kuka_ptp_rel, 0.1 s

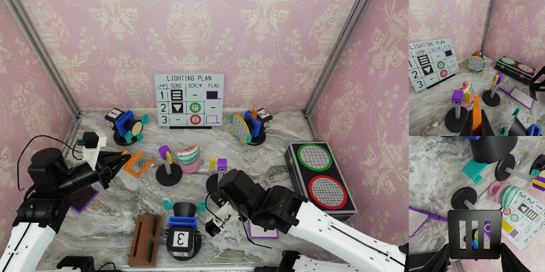R joints 55 59 56 -53 19 -88, 195 -121 207, 57 25 -78, 49 66 56, 59. L joints -1 46 43 -10 48 2, 262 171 313, 62 -77 -16, -75 -64 14, 8. Camera -127 -39 879, 63 -1 -77, -1 -100 1

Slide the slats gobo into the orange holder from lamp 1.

R: PTP_REL {A1 1.65, A2 -1.21, A3 -0.99, A4 3.02, A5 2.78, A6 -0.95}
R: GRIP(17.3)
L: PTP_REL {A1 -2.08, A2 2.06, A3 -2.45, A4 6.80, A5 1.53, A6 -1.98}
L: GRIP(0.0)
